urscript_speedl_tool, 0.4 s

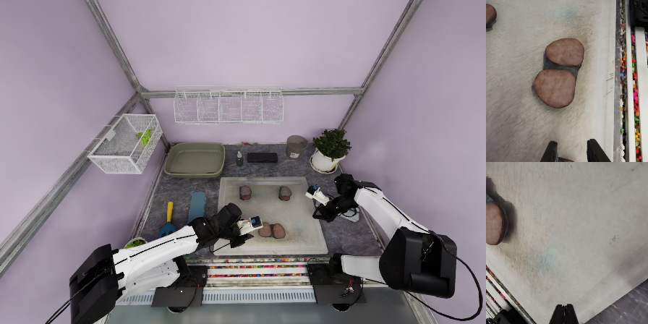R 321 702 264, -42 91 -1, 72 34 60, 0. L 24 694 189, 67 73 12, 18 0 -98, 23. Camera 795, 0 77 63, 100 1 0

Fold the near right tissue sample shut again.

speedl(in_tool([0.018, -0.101, 0.051, 0.10, 0.07, 0.34]), a=5) # right
rq_move(255) # right
speedl(in_tool([-0.005, -0.021, 0.010, -0.07, 0.01, 0.05]), a=5) # left
rq_move(191) # left
